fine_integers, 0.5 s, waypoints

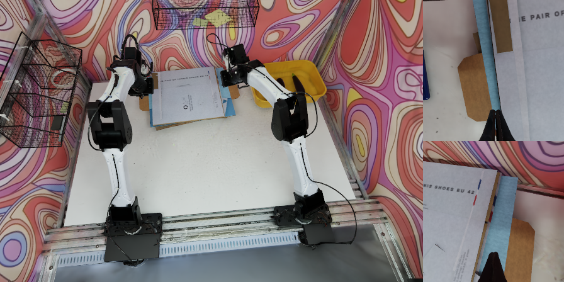R 582 -74 123, 58 25 -77, 30 -95 -8, 0. L 528 278 114, 36 -6 -93, -4 -100 5, 0. Camera -189 39 918, 50 -3 -87, -6 -100 0
58198,-7416,12333,-27744,-3825,-9674,0,52833,27782,11397,30335,-482,5621,0

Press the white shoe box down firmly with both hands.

56354,682,12349,-27468,-5815,-10298,0,54373,20187,12284,30443,-2179,6054,0
